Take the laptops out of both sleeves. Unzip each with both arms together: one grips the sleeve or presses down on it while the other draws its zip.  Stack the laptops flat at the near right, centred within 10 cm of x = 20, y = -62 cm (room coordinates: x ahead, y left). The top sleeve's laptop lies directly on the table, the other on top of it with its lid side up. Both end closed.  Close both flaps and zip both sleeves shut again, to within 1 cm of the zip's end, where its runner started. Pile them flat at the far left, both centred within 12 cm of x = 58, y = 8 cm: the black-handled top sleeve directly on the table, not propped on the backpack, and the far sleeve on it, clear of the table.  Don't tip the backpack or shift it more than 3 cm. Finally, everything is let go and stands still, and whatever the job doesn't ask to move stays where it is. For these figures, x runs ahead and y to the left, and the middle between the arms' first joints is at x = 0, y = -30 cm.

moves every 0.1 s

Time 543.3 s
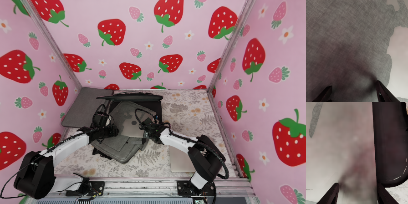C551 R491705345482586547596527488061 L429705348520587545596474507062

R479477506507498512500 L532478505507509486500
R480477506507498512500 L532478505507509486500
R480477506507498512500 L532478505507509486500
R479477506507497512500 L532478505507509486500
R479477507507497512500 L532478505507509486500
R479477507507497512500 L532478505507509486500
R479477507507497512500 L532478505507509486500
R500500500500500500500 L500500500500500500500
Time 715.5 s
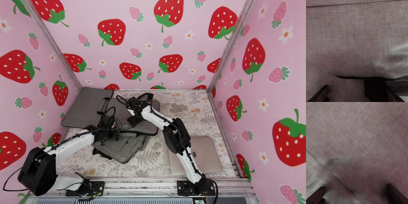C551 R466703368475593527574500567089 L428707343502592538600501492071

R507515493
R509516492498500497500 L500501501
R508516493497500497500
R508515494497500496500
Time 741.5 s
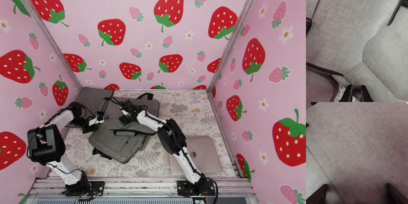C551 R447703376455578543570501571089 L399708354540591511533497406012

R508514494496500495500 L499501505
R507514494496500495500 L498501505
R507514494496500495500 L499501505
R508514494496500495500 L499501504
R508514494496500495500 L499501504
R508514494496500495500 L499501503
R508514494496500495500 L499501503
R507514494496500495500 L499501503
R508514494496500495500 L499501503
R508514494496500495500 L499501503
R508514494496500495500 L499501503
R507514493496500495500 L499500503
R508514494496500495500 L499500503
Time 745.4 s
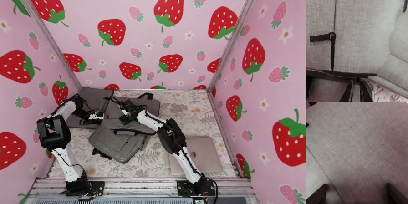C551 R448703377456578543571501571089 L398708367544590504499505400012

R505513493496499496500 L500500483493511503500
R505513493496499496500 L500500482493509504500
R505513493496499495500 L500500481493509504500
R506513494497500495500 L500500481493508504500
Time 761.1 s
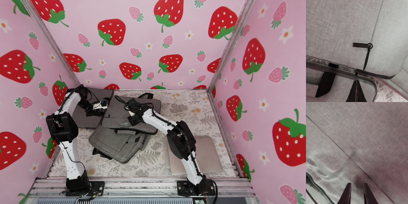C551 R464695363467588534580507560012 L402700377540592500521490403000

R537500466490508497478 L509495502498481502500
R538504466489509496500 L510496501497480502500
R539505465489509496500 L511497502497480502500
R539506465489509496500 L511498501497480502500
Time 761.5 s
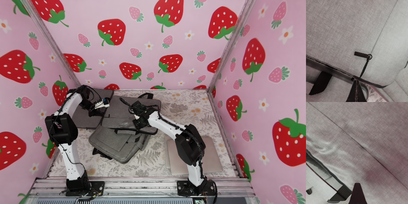C551 R474694354471591530584509554000 L405698376538592503537487408000

R540505463487511496500 L512498502497479502500
R540505463485512495500 L513497502497478502500
R535506466485511495500 L511498502498480502500
R528513472486511495500 L514498502498478502500
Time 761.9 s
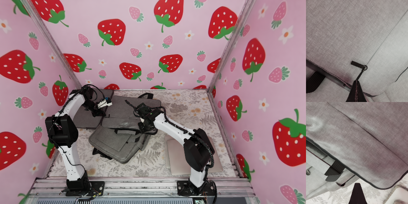C551 R483692346476594524589511545000 L410698376535593505554484417000

R522519478486510495500 L516497502497475502500
R516527484489508496500 L520497502497472503500
R513531489492506497500 L522497502497471503500
R510536492493504497500 L522498502497470503500
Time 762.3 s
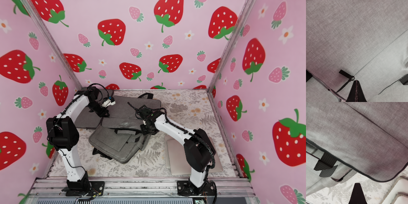C551 R486697343480596518591512539000 L418697374531595507571482432000

R506536497495503498500 L521498503497469503500
R504528499497502499500 L521499503496469503500
R504523498496502498500 L520499503496469503500
R504518496496502498500 L520499503497468503500
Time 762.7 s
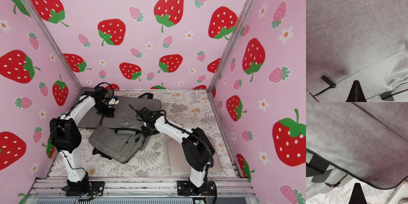C551 R487701343479596518592512538000 L426696373525596509587481454000

R504515496496502498500 L520498503497468503500
R505515496496502498500 L519497503498468503500
R505515495496501498500 L519497504498468503500
R505514495496501498500 L517496506498468503500
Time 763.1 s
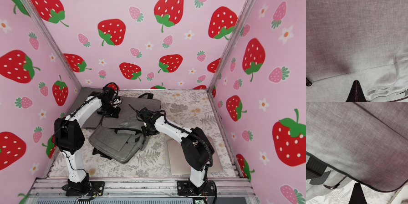C551 R487703343480596517592513537000 L434696371519598509596483480000

R504510496497501498500 L516495507498468503500
R502504498 L515499506497468503500
L514506503495469504500
L511512501493469504500
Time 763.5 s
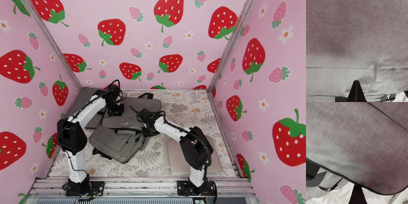C551 R487705342481597515592512536000 L441692372516598513598483506000

L510514501492469505500
L507514501492468505500
L505512502493469505500
L502513501492469505500
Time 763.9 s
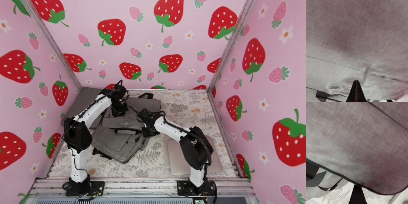C551 R488705342481597515593512536000 L446692372511599511593486533000

L500513501492469505500
L497518500493474505500
L495524499494478505500
L495530499495485505500
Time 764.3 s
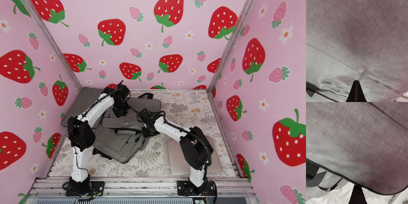C551 R488705342481597515593512536000 L447693371508599508583489554000

L495534501496491505500
L495536501497495505500
L496533503498497504500
L497529504499498504500
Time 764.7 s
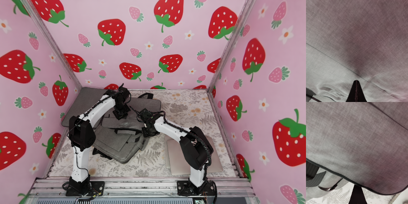C551 R488705342481597515593512536000 L446698370506600505581492558000

L497526505500498503500
L497524504500498503500
L496524502500498504500
L496522501500498503500
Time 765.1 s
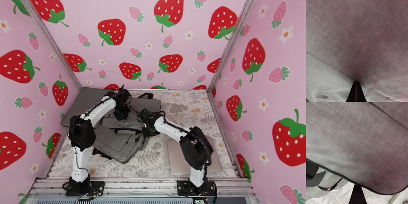C551 R488705342481597515593512536000 L446702370506600505581492559000

L496522501500499503500
L496517501501499503500
L497512503501499503500
L496512502501499503500
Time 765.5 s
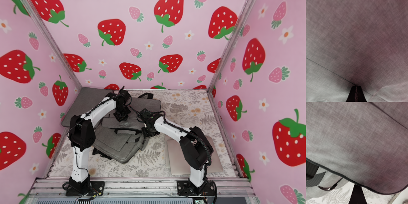C551 R488705342481597515593512536000 L446703369506600505581493559000

L496512502501499503500
L496512502501499503500
L496512502500499503500
L497512502500499503500
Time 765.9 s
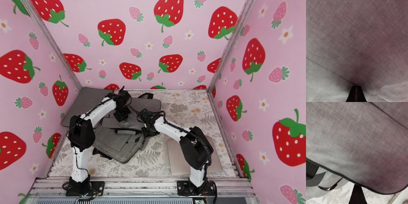C551 R488705342481597515593512536000 L446703369506600505581492559000

L496512502500499503500
L497511502
L497511502
L497511502
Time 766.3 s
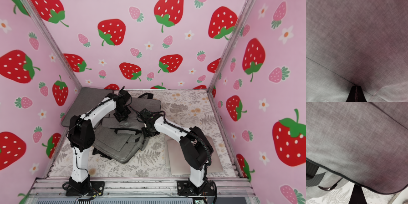C551 R488705342481597515593512536000 L446703369505600506581492559000

L497511502
L497511502
L497511502
R502500510500502500500 L497511498
R504500521500505500500 L498511495
R508500530500507500500 L498511495
R510499535501508500500 L498511495497499502500
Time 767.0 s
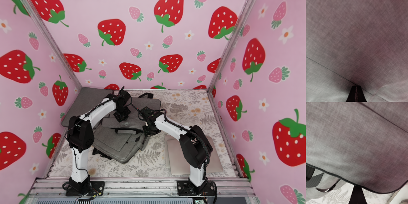C551 R489705345481597513594514532000 L446703371505599510580490559000

R512500541503509500500 L498511494496499502500
R513500543503509499500 L498511491494500502500
R511501545504509499500 L497512488493500502500
R509501545504508499500 L497512486492500502500
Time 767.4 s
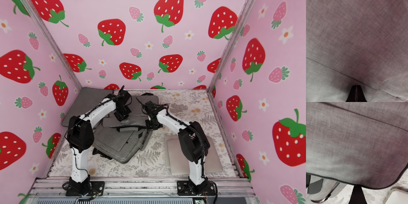C551 R493705354482597513596515524000 L446703372505599513580488559000

R508501546504508498500 L497512485492500502500
R506501548505507498500 L497511485492501502500
R505501551505507499500 L497511485492501502500
R505501551506507499500 L497511486492501502500
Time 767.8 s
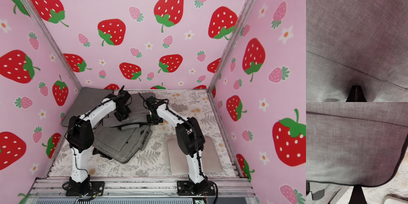C551 R494705363483598513597514518000 L446703372505599513580488560000

R504501541506506499500 L497511486492501502500
R502502539506505499500 L498511486492501502500
R500502537506504499500 L498511486493501502500
R499501541507504499500 L498511486493501502500
